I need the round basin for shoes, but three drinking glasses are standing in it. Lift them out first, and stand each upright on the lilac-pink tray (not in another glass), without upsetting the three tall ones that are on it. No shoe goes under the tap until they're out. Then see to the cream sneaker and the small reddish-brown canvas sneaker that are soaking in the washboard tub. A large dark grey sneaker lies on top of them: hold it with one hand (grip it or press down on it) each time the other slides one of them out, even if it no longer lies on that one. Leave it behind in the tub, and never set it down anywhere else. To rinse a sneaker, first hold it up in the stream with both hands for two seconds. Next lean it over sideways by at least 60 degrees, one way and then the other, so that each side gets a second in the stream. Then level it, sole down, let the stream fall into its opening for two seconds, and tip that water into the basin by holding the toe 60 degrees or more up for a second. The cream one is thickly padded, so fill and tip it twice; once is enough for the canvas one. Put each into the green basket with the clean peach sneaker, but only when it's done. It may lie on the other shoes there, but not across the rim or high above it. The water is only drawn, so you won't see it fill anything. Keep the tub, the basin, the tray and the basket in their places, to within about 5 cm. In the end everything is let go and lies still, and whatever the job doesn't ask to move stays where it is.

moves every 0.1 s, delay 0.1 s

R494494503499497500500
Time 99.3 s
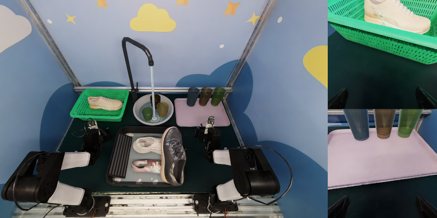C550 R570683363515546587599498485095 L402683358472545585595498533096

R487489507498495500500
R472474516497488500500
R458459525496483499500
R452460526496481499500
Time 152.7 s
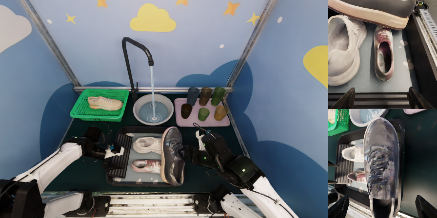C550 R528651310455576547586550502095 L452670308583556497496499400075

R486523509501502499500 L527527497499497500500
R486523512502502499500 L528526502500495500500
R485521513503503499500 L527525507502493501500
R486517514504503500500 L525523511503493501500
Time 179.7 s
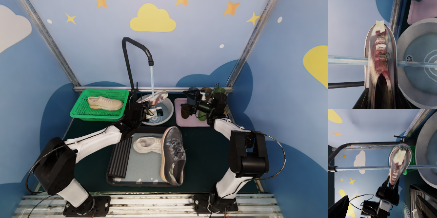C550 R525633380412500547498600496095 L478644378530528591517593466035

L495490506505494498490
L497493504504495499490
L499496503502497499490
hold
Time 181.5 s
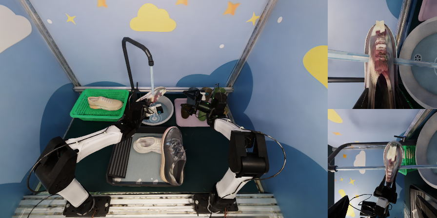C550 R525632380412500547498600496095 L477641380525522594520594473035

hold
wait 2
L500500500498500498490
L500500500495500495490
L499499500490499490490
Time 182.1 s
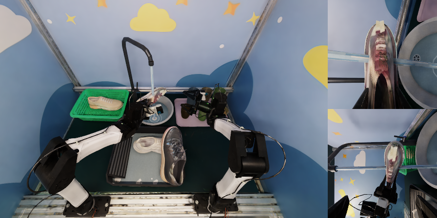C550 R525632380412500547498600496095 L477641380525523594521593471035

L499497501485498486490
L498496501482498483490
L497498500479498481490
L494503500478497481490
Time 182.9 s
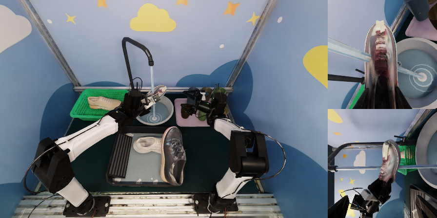C550 R525632380412500547498600496095 L478637380533541585551568447035

L497513498475499481490
L497513497475499481490
L498512497475499481490
L499510496476499481490
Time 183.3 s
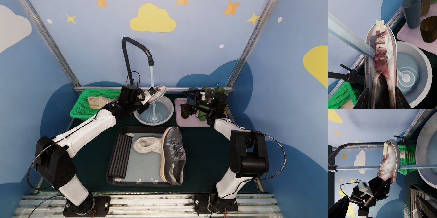C550 R525632380412500547498600496095 L477637381542552575565540436035

L499509496476500480490
L499508496476500480490
L500508496476500479490
L500508496477500479490
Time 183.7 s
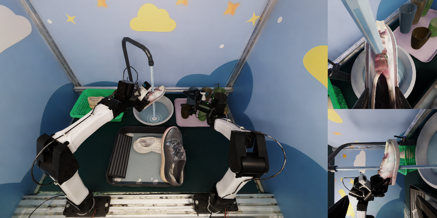C550 R525632380412500547498600496095 L476637382550556565573513433035

L501507495477501479490
L502507494477501479490
L502505495477502478490
L502504494477502478490
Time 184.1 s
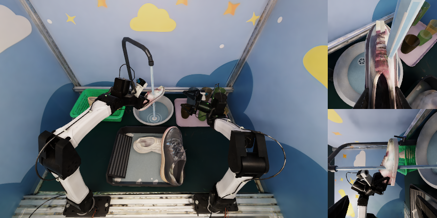C550 R525632380412500547498600496095 L476638382560557556575484436035

L502504494477502477490
L502504493478502477490
L503503493478503477490
L504503494479503476490
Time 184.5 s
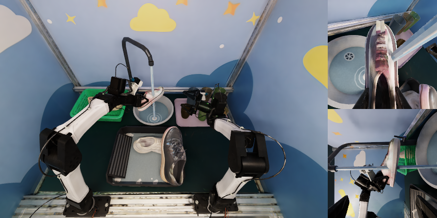C550 R525632380412500547498600496095 L475638382570553548571456445035

L504504494479503476490
L504506494479503475490
L503508493479503475490
L503510493479504475490
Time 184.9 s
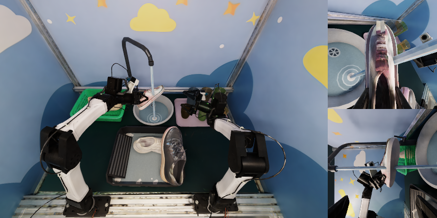C550 R525632380412500547498600496095 L475637383580543542559432457035

L502510493479504476490
L502509493480504476490
L502507493480504476490
L501505493484504479490
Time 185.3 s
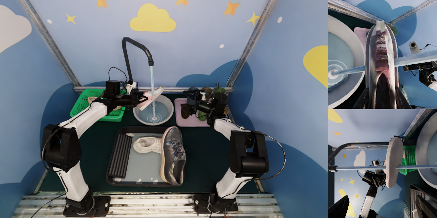C550 R525632380412500547498600496095 L475638383587531537542414473035

L501504494487504483490
L500503493492504489490
L499504494496504493490
L498507494498504497490
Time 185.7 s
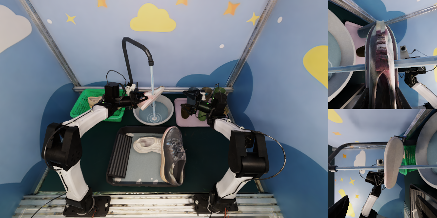C550 R525632380412500547498600496095 L476637384591522535530407481035

L497511494498504498490
L497513493498504499490
L496514494498504500490
L497513495498503500490
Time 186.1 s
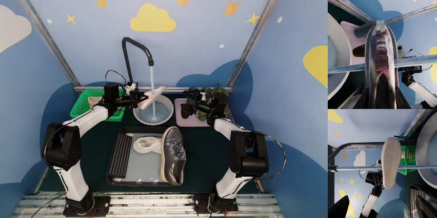C550 R525632380412500547498600496095 L476637383592520534528406481035

L498508497
L500505497
L500501499
hold
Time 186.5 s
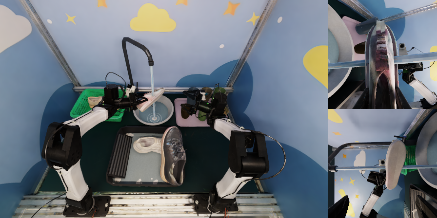C550 R525632380412500547498600496095 L475640382593521532527405483035

hold
hold
hold
L501500501502499503490
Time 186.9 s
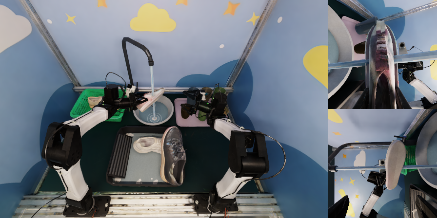C550 R525632380412500547498600496095 L475639382593521531527406481035

L502501502504498505490
L504502504509497511490
L506503507512495516490
L507501509516493519490
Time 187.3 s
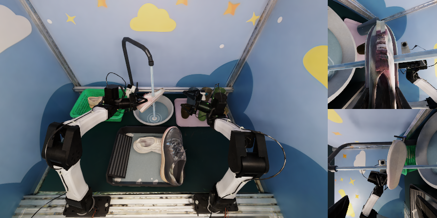C550 R525632380412500547498600496095 L475642383591525534534409476035

L510498509518494521490
L510499508519494522490
L508497508520493523490
L506496509521492523490
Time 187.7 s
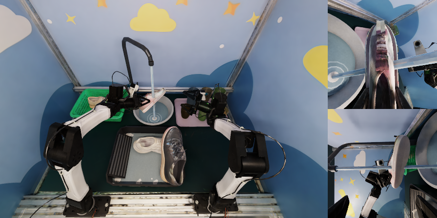C550 R525632380412500547498600496095 L478644384584536541552423463035

L505494510521492523490
L504490510522492523490
L504485511523492522490
L503483512524492522490
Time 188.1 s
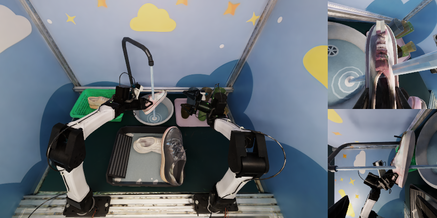C550 R525632380412500547498600496095 L481649385574546549566440455035

L503482512524492522490
L502480512524492522490
L502478513524492521490
L500477512520493515490
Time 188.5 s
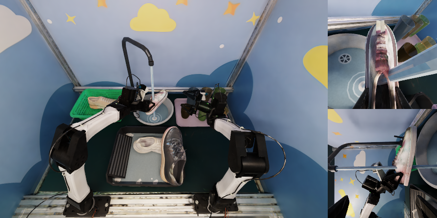C550 R525632380412500547498600496095 L484651387561551560579468448035

L500477512519492515490
L500477514520492515490
L500476513518492512490
L502475512517493509490
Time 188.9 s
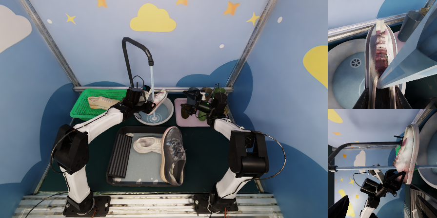C550 R525632380412500547498600496095 L484652387553553567583485446035

L501476512516494507490
L500476512514494505490
L500478510511494502490
L500480509508495500490
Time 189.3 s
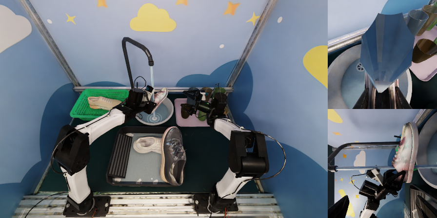C550 R525632380412500547498600496095 L485651388548551571584497446035

L500481508507495499490
L501481507506495499490
L501481507506495499490
L501482506506496499490
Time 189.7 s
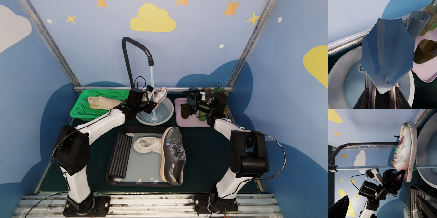C550 R525632380412500547498600496095 L485651389546550573585500447035

L501484505505497498490
L500488504503498498490
L500492502
L500495500
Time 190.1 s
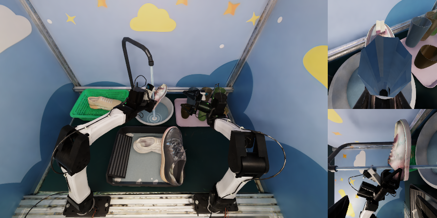C550 R525632380412500547498600496096 L485647391545547576586501449035

L500498499
hold
L500501498
L500501498
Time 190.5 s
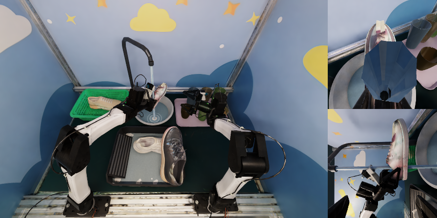C550 R525632380412500547498600496096 L485646391544546577586501450035

hold
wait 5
L499501497502501499490
L499501496504500498490
L498502494506500497490
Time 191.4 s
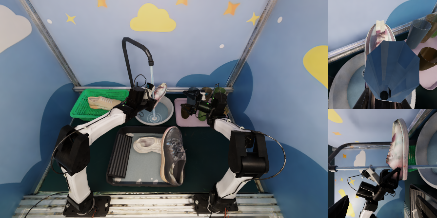C550 R525632380412500547498600496096 L485647391544546577586501450035

L497499493508500496490
L498490495508500495490
L499482498508500495490
L500477500508500496490
